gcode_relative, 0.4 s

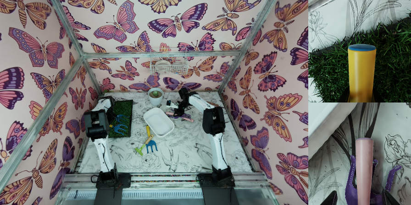R 468 -108 50, 7 39 -92, 98 -22 -2, 53. L 365 415 46, -20 28 -94, 92 -29 -28, 22. Camera -121 56 905, 63 1 -77, -1 -100 -1

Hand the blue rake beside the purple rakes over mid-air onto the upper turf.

T1 G91 G1 X-0.6 Y1.6 Z-12.9 A0.6 B-0.3 C0.5 S53.9
T2 G91 G1 X-0.6 Y0.0 Z0.1 A0.1 B0.1 C0.1 S0.6
